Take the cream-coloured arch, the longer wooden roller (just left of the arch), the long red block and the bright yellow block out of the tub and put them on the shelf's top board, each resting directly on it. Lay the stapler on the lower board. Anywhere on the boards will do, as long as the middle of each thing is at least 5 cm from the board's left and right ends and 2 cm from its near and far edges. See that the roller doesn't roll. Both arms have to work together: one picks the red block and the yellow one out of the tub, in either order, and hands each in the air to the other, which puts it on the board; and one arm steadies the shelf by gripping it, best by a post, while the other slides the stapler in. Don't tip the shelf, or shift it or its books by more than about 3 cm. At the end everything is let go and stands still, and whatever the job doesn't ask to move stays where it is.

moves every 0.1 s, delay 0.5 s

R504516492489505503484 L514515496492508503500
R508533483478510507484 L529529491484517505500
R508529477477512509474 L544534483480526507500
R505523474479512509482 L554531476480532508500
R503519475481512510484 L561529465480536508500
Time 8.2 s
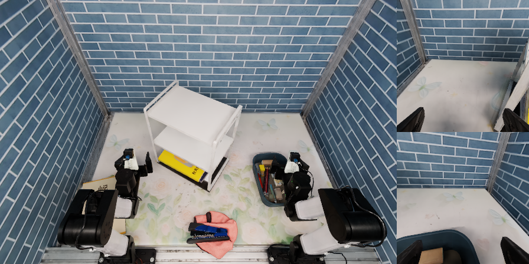C549 R600692377517515597598488485093 L438688378492512599600501508093

R503518475481512511493 L564531455480539507500
R503516478480513512500 L560527445481539506500
R504514480480513513500 L556524439482539505500
R503512480479514513500 L552521434483538504500
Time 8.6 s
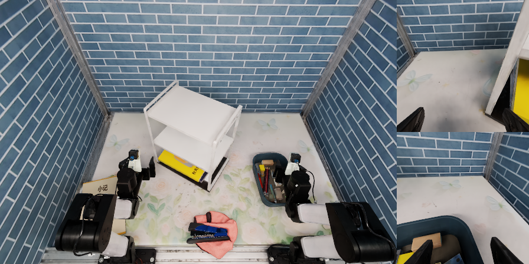C549 R601697373522529593598491480065 L445694376504524597600504494093

R503512478478515514500 L552522431483538504500
R501512474476517515500 L552522432483537505500
R501511471475519516500 L551518434483537505500
R501512465472520515500 L549515432482537506500
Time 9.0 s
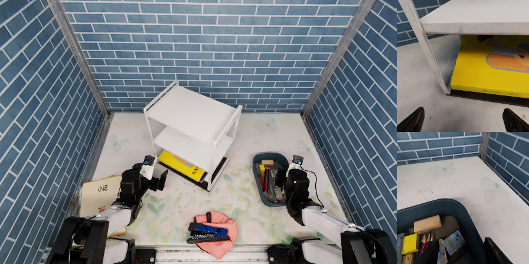C549 R601699367526545585596498472054 L463698365536538585591507459093

R501515459469521515500 L548510431482538507500
R500512455469522514500 L542502428485538506500
R500506454471522514500 L534499426486537506500
R501498459475521512500 L524495431489533505500
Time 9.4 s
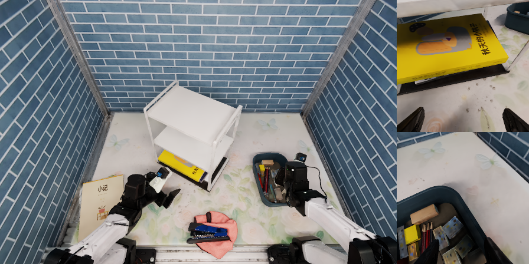C549 R601700363528564571591505460054 L480701347562549562570503428093

R501493464478519510500 L519490437491530504500
R502492473483515507500 L513487451494523501500
R503492480488512505500 L509487463496518500500
R503496485492508503500 L504490478498511499500
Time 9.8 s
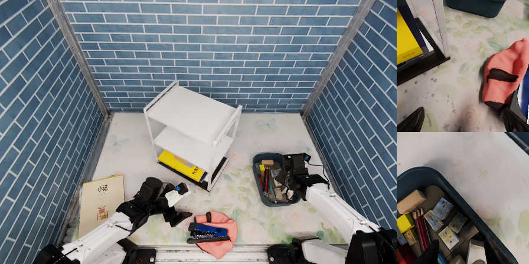C549 R600701356528584547581505442054 L496704326575561525537493407093

R503497488494505502500 L503491487499507499500
R502498491495503501500 L502492493499504498500
R502498494497502500500 L503491495500504498500
R502497496498502500500 L503491496500503498500
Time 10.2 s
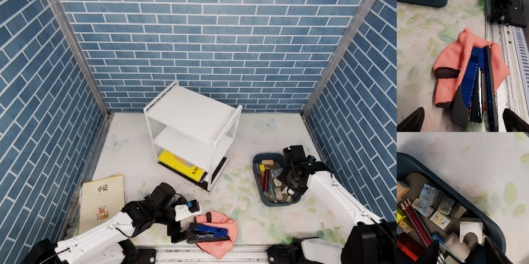C549 R600698349525593528571502429054 L502702309576565498510486401093

R502497496 L503491496500503497500
R502497497 L503492497500503498500
R502498498 L502495497
L501498498
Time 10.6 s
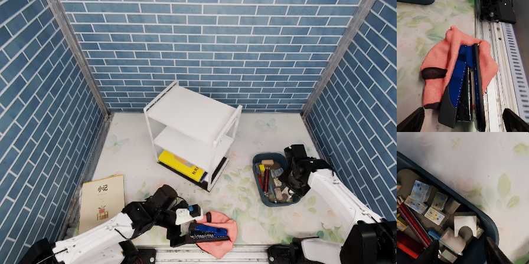C549 R600698347524594523568500426054 L502702306575566494505485401093

hold
hold
hold
hold
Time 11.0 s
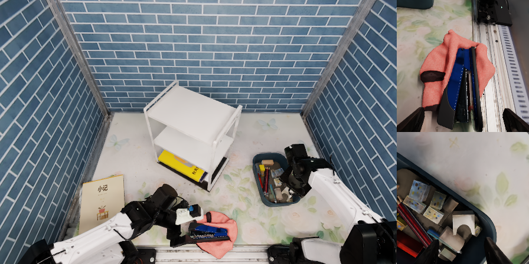C549 R600698346524595521567500426054 L503700305576565493503485401093

R501510507502499500500 L508498505504501488500
R502521513505499500500 L517495511508503477500
R502529510504499500500 L512510509506502479500
R502533503501499499500 L505521508503500485500
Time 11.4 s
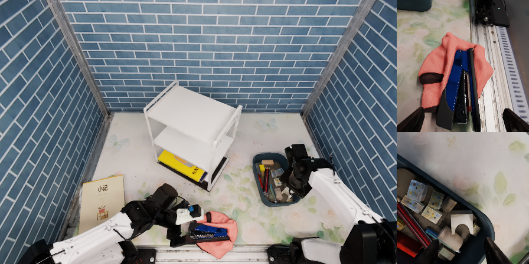C549 R600698346524595521566499425054 L503699305576564492502485401093

R500526502 L503519507503499490500
R500520504 L504514507504499491500
R500519500501498500500 L501515503502499495500
R500520496499498500500 L497522499498498499500
R500516495 L495518498497498501500
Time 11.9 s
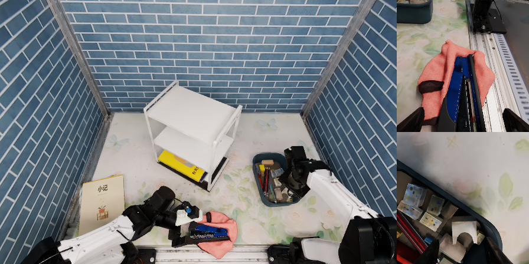C549 R601703347525594522566500425054 L505703305584554491497488401093

R500511497 L497510500
R500507499 L499500503
R500506498 L498501502
R499506497 L497502501499498499460
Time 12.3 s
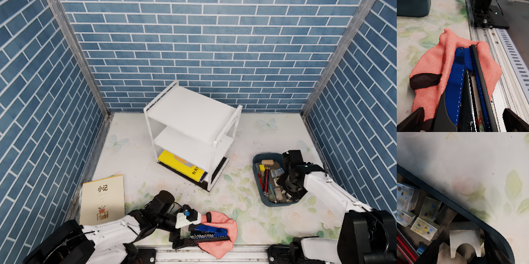C549 R601709347525594522566500425054 L505711305585552490496486401093

R499507497 L497502501499498499460
R499505497 L497503500499498500460
R499504498 L498504500499498501460
R500502498 L498504500499498501460
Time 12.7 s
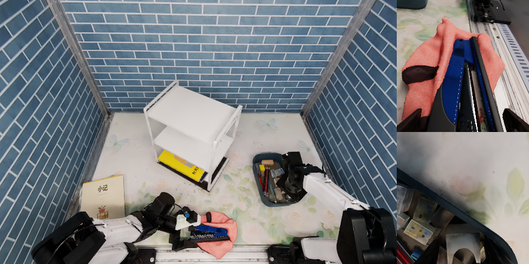C549 R601710347525594521566500425054 L505714304585552489496485401093

L498503500499499502460
L498503501500499502460
R501500499499500499460 L498502501
R501500499499500499460 L498502501
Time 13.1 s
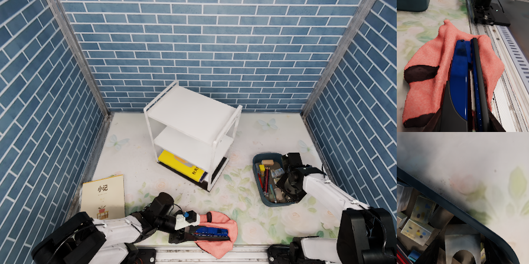C549 R601712347524595522567500425054 L505714305586551490497485401046

R500499499499500499464 L499502501
R500499499499501499463 L499502500
R501499499499501499463 L499502501
R501499499 L499502501
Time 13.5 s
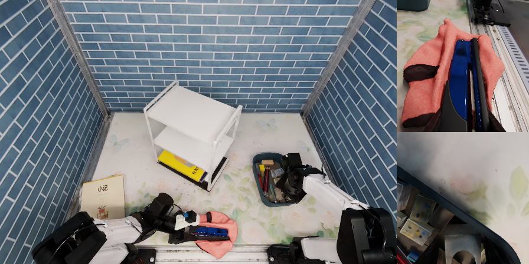C549 R601712347524595522567500426046 L505714304586550490497485401046

R502499499 L499502500
R502500494497501499490
R502501489495501499490
R502494490494501499490 L493510493494500505490
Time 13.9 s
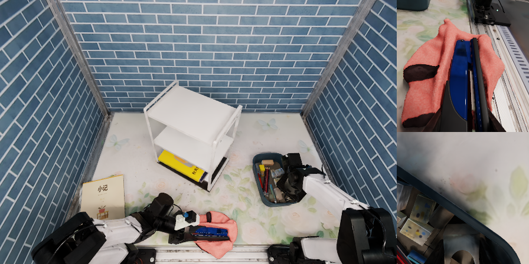C549 R601712347524595522567500426038 L505714304586551490497485401046

R501487489493501499490 L487518487489500510490
R498475497495499499490 L488506487490500509490
R495466502496496500490 L488495487491500508490
R489454513501488501490 L489485492493497508490
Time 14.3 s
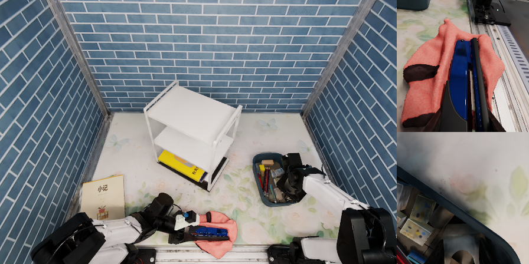C549 R601712347524595521567500426038 L505714304585551490497485401046

R482447522505481502490 L492477499494495506490
R473437527510471503490 L490473508494488507490
R466431529514466505490 L488469514494482507490
R463425527517462505490 L481459522498473504490
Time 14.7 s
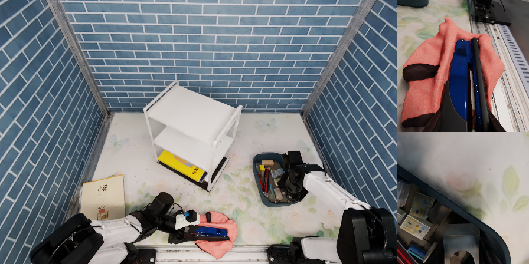C549 R601708345525595517567496426038 L504713304584553489499482402046

R461422525518460504490 L477449527502467500490
R461420521520459503490 L473437530507463495490
R460418518522459502490 L471431530510462491490
R459418514524459501490 L473430528511466488490
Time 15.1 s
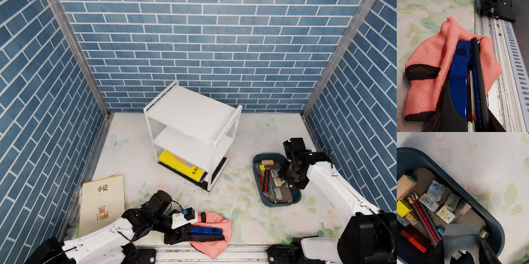C549 R597693353520594526579500438038 L499709304578562493510477403046

R457417512525459500490 L475430526512470486490
R459425507523463499490 L471430538513468487490
R463432502521467498490 L467425551514465488490
R461438502517472498490 L468430558514466490490
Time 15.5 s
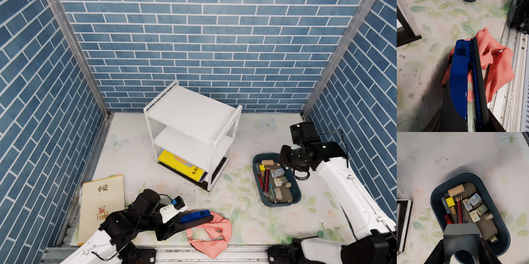C549 R587670361504588547595511471038 L489698311572566521543482412046

R458440503514476498490 L472436557513470491490
R448438508513478499490 L482448546513480492490
R442438508512480499490 L488451539515486493490
R437443506511481500490 L498452530517493492490
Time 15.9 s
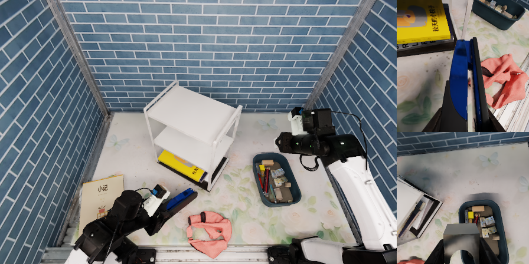C549 R578647366485576563599512508038 L477684319560562550572485432046

R436450503510482500490 L505452524519498492490
R436456499511483501490 L509453521519501492490
R435458498512483502490 L510454519519502492490
R441467500511486503490 L510454519519502492490
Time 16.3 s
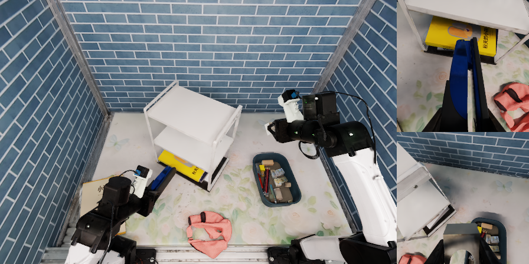C549 R564629368471568568594507533038 L464677331538565566591485461046

R447475503509489503490 L510455519519502492490
R457491510506493503490 L510458519518502493490
R461500516505495503490 L509465516516502494490
R472518517501497500490 L508473513513502495490
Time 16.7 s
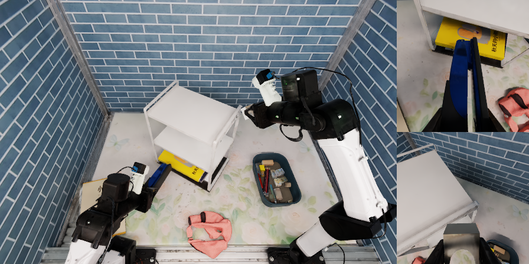C549 R542614371457560567585503552038 L462676333534566567593486466046

R475522520500498500490 L506480511510502496490
R478523520500498500490 L504485508508501497490
R480511517503498503490 L503488506506501498490
R483502514505498505490 L501492504505500499490
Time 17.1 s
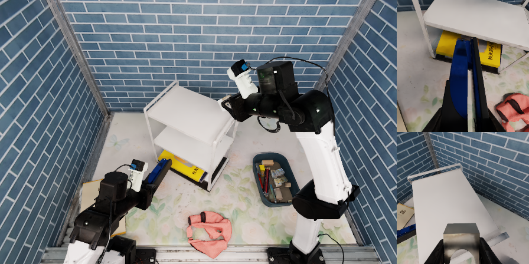C549 R524610373448555566579500562038 L463671335536560571593485465046

R485498511506498505490 L500496503
R489494506506498505490
R493495501505498504490 L499502500
R496495497503498503490 L499504500
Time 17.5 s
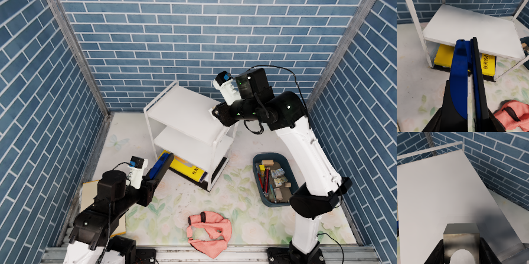C549 R519624378453564560578499562038 L465666337540554574591484463046

R497495497502498502490 L499504499
R497495497502498502490 L499504499
R497495497502498502490 L499504500
R497495497501498502490 L499504500
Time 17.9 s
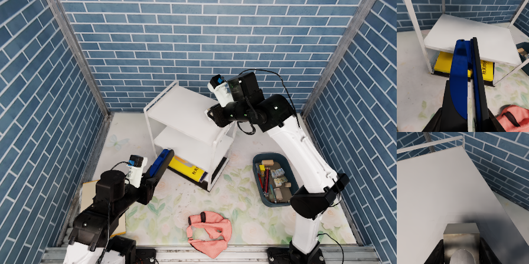C549 R516629382452564561578499562038 L465664338540550577591485462046

R497495496 L499504500
R497495496 L499504500
R498495497 L499504499
R498495497 L500504499
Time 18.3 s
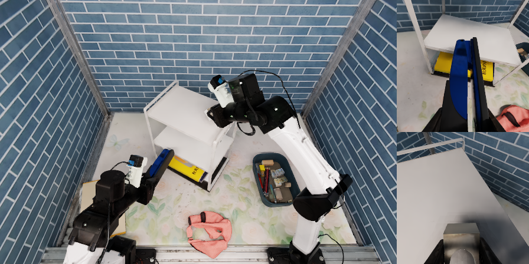C549 R516629382452562561578499562038 L465664338540550577591485462046

R498496497 L500504499
R498496497 L500504499
R498496498 L500503499
R499496498
R500496499
R501496500
R501496500
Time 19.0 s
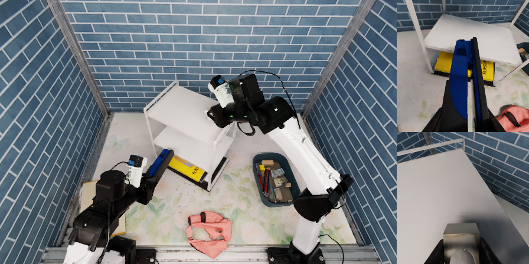C549 R516629382452562561578499562038 L465664338540550577591485462046

R501496500
R501496500
R501496500
R501496500
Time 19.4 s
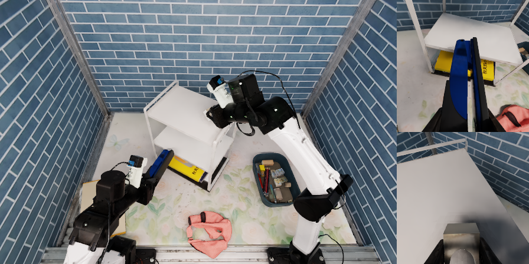C549 R515629381450562561577500563038 L465665338540551577591485462046

R501497500
R501497500
R501498501
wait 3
R500500501501500500525
R500500501501500500525
R500500501501500500523
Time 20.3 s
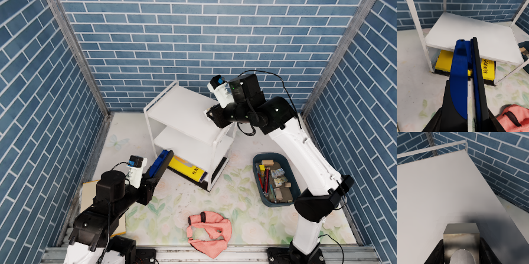C549 R515628381450562561577500564038 L465665338539551577592485463046

hold
R499503502
R499504502
R499503501
R499502501
R499500501
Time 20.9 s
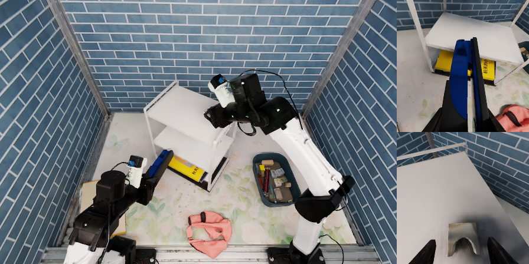C549 R515627381450561561577500564062 L465665338539551577592485463046

R504490496502500502500
R508480491504501504500
R510462485509500508500
R510445481514499513500
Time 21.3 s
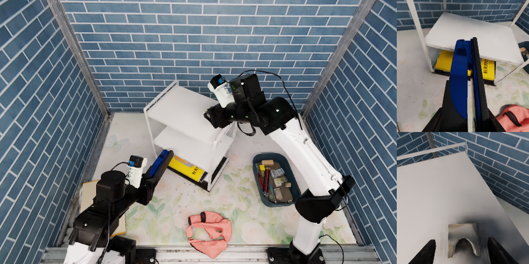C549 R515628381450561561577500564062 L465665338539551577592485463046

R512448470516497515500
R514460462515495515500
R515473452515494515500
R514473449517492516500
R512479452518492518500
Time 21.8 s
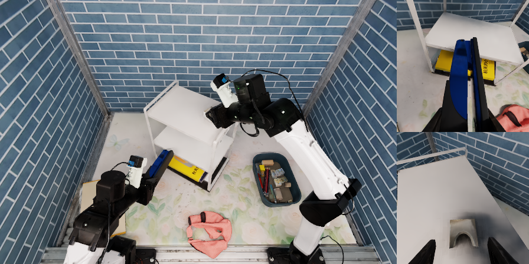C549 R517623378448557564577499564062 L465665338539551577592485463046

R511483456518492519500
R506496465517494518500
R502505471516495517500
R494519479514495516500
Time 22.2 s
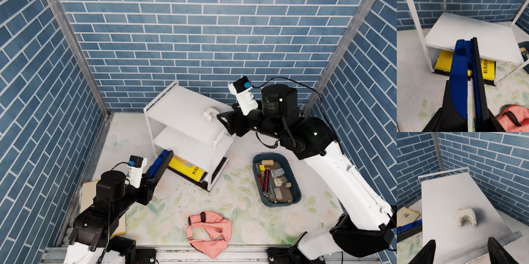C549 R525614364440540569575500566062 L465665338539551577592485463046

R490527485513495515500
R487538491512496514500
R486545495510497513500
R488550497508498511500
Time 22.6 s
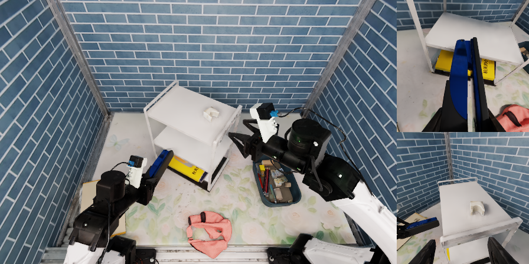C549 R531614349430519569570499571062 L465665338539551577592485463046

R491551497507498510500
R487541502504499507500
R482535509502499504500
R475515516501500504500
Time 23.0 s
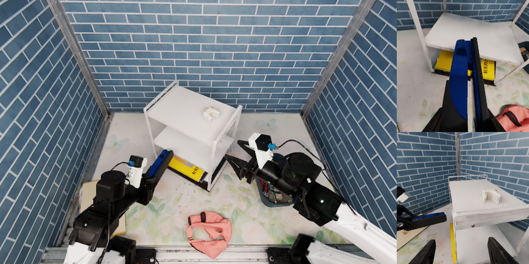C549 R528632342425507565565498576062 L465665338539551577592485463046

R473508521500500503500
R474503521500500502493
R474492521501500503493
R482485515502500504486
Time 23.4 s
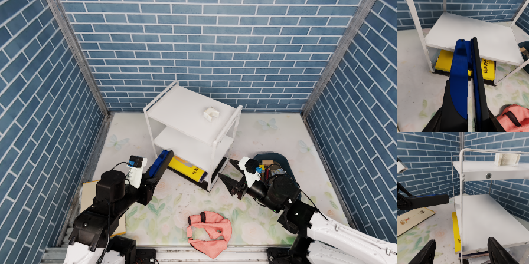C549 R525655341423505563563498578062 L465665338539551577592485463046

R489486509501500504486
R495490504501500503486
R495492503500500503486
R495493503500500502486
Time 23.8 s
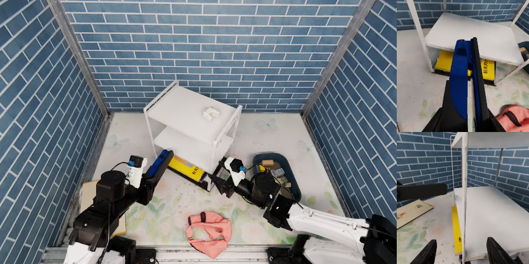C549 R517665347423510563563498578058 L465665338539551577592485463046

R496494503500500502486
R496495503500500502486
R497498501499500501486
R498500501499500500489
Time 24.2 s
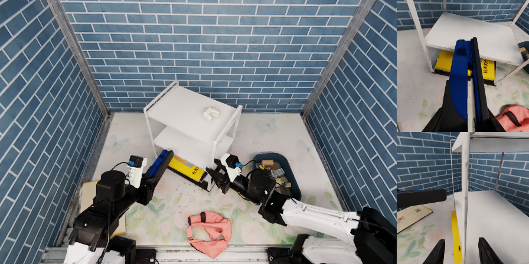C549 R515663349423508563563498578037 L465665338539551577592485463046

R499500500499500500492
R500501500500500500495
R499501499
R499501499
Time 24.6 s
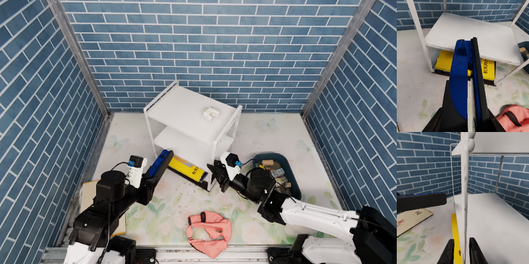C549 R514662350422506563563499578015 L465665338539551577592485463046

hold
R499501499
hold
hold
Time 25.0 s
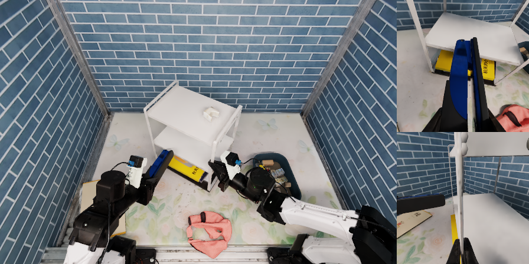C549 R514661351423506564564500577004 L465665338539551577592485463046

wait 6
L505492515504498499490
L509484530508497498490
L517487542508498498490
L522490548506498498490
L525494549505499498490
L526494548505499498490
L523491545506499497490
L521486543507499497490
